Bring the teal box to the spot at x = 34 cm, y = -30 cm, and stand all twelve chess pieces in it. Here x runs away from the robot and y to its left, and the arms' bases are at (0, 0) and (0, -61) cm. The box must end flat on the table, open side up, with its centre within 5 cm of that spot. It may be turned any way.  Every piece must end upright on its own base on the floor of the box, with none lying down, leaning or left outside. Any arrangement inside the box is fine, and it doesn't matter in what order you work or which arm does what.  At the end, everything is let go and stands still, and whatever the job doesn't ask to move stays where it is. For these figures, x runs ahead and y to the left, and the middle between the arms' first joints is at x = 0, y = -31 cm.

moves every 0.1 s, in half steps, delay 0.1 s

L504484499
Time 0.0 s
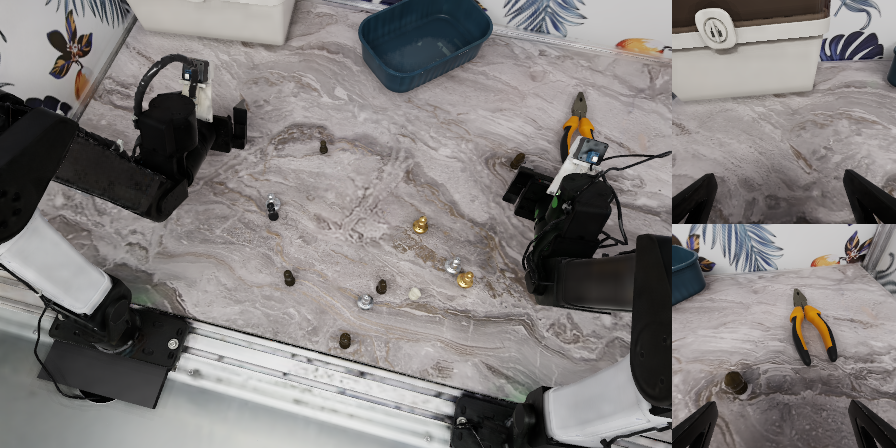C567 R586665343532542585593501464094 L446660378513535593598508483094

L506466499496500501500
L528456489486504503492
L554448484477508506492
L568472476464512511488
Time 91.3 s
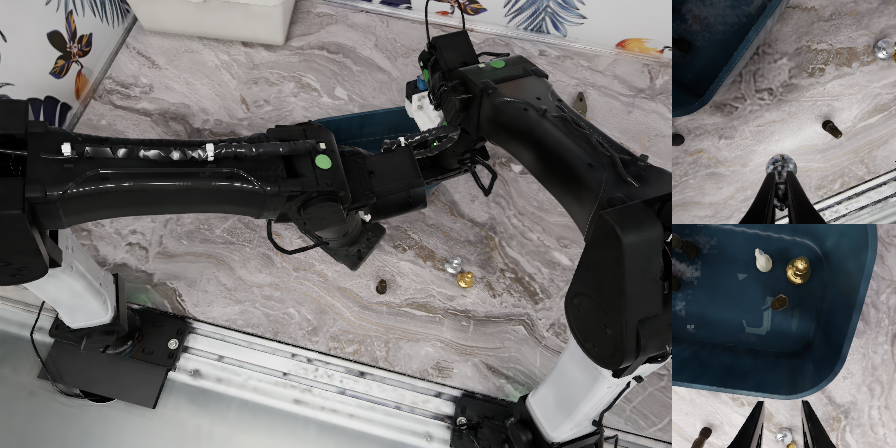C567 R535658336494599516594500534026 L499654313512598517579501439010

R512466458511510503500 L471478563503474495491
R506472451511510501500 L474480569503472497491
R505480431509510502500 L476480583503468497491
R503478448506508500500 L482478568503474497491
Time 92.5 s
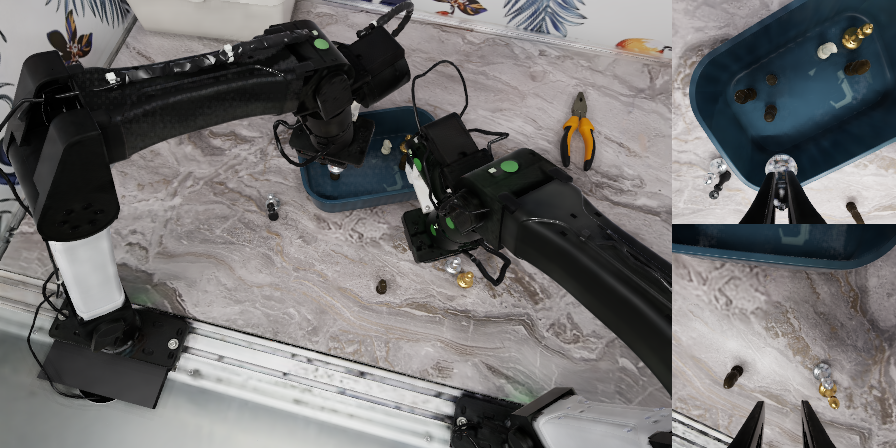C567 R528655307492598519595502530026 L500652346508598521596498472010

R476488461506516499505 L515496558503470503491
R470494462505518497505 L522502554501468504491
R460498457505516497500 L537504565502466501491
R471494468506516499500 L519506551503470503491
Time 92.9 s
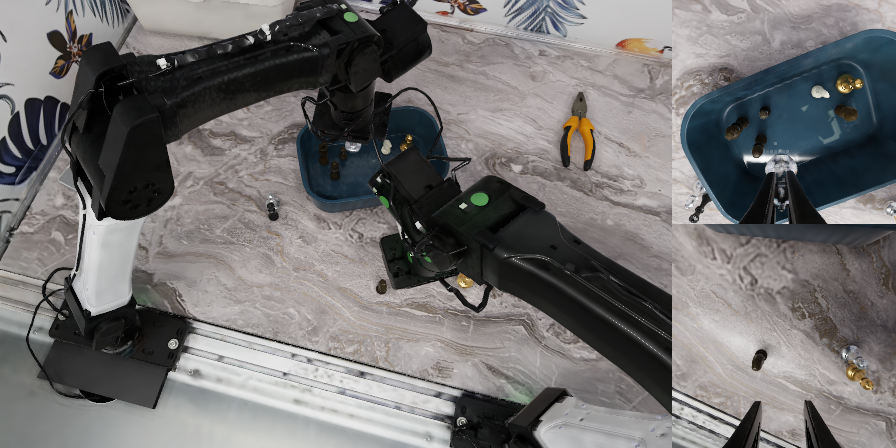C567 R520656299493598519596501528030 L507653356506597522599497484010

R489508490506518499500 L500518531501476506491
R501520506505516497500 L488522519501480506491
R501528510507512496500 L494524518503484503491
R497526513507510496500 L497524521503484503491
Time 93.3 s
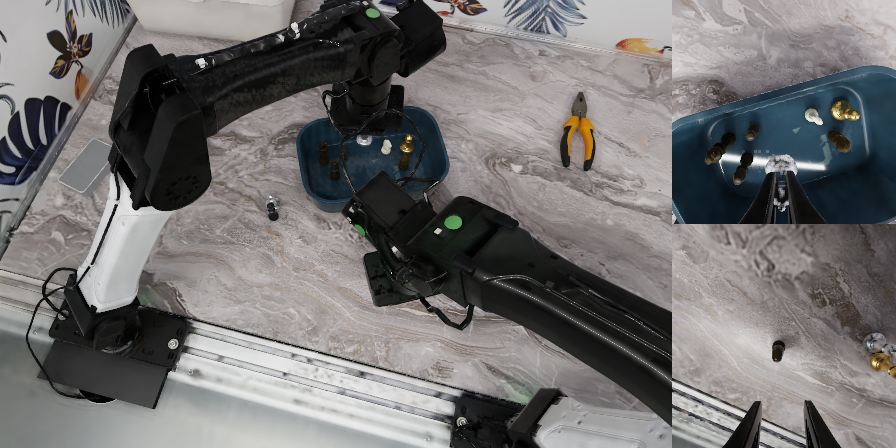C567 R518659296494598518597501524030 L509658358503598521600499492010

R493518514508508498500 L499522521504486501491
R494512516510506499500 L500518523506488500491
R496510516510506499500 L500510523506488500491
R497510513508504498500 L499512521506488500491
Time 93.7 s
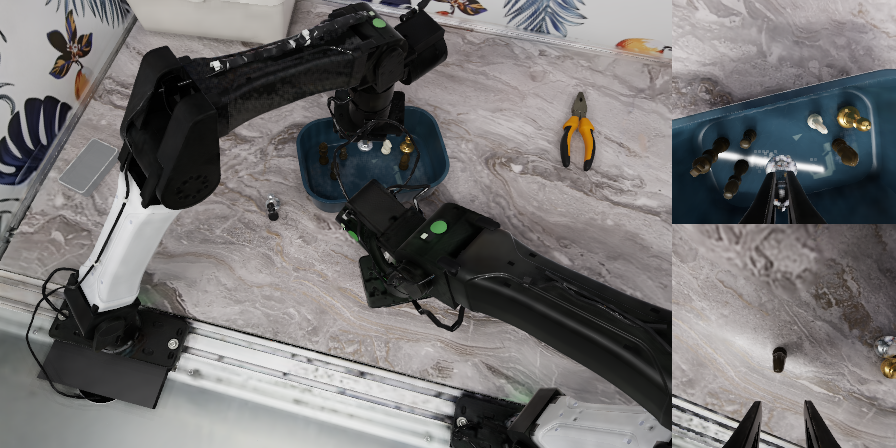C567 R517663297495598519598501522030 L510661359502598521600499495010

R495510514508504498500 L497516521504490501491
R497510513508504498500 L499514521506490500491
R499506511508504498500 L497506519506490500491
R501500510508504498500 L494502518506492500491
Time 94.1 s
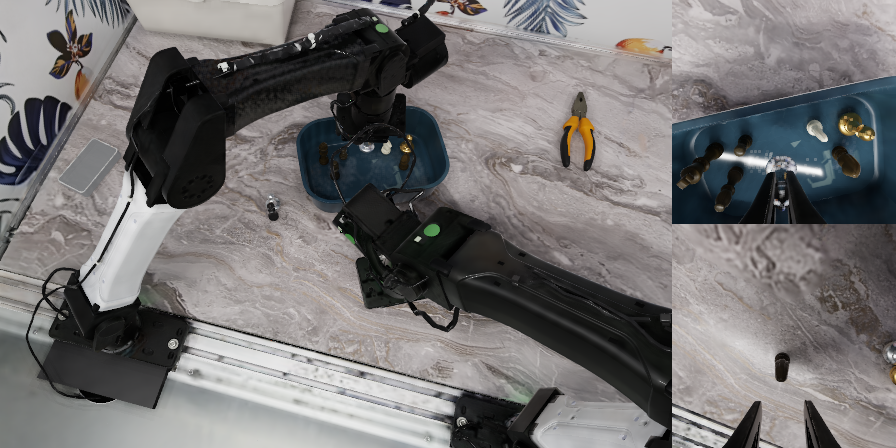C567 R516665297494598519598501522031 L510664360502598521600499497010

R502496510508504498500 L492502517505492503491
R504494507505504497500 L491500515505492503491
R506496507505504497500 L491500515505492503491
R506494507505504497500 L491498515505494503491
